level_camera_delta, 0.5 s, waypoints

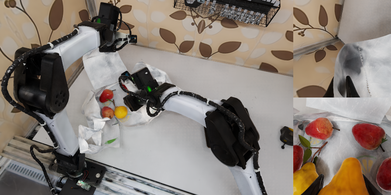R -64 649 480, -47 74 48, 72 1 69, 57. L -165 493 673, -17 64 75, 0 76 -65, 13. Camera 710, 0 80 60, 100 0 0

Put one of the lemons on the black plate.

R601445398505514504493 L499489502503503505493
